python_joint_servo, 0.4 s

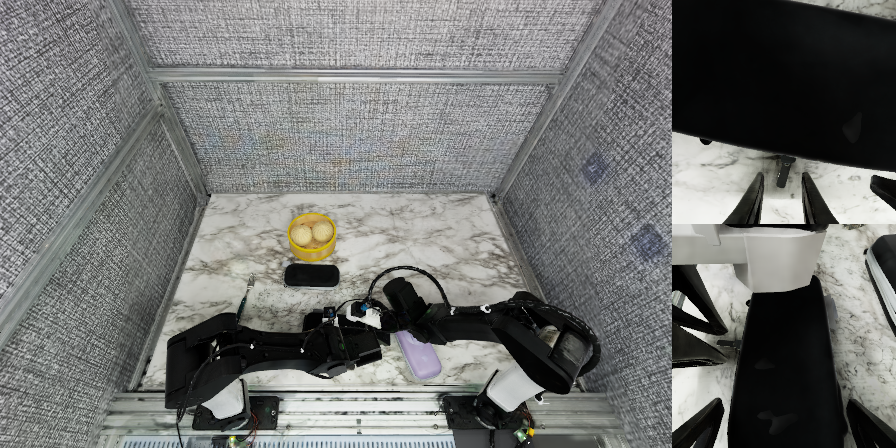R joints 44 93 33 15 -32 -28, 195 8 41, 6 79 -61, 100 -7 0, 91. L joints -73 90 48 -43 -19 -77, 130 75 28, 34 3 -94, 8 -100 0, 28. Camera -121 68 877, 64 -1 -77, 0 -100 0
right.servo_j([0.764, 1.631, 0.570, 0.268, -0.567, -0.493])
right.gripper.move(0.091)
left.servo_j([-1.269, 1.572, 0.834, -0.754, -0.340, -1.337])
left.gripper.move(0.028)

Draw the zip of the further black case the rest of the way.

right.gripper.move(0.092)
left.servo_j([-1.269, 1.581, 0.832, -0.748, -0.331, -1.334])
left.gripper.move(0.027)
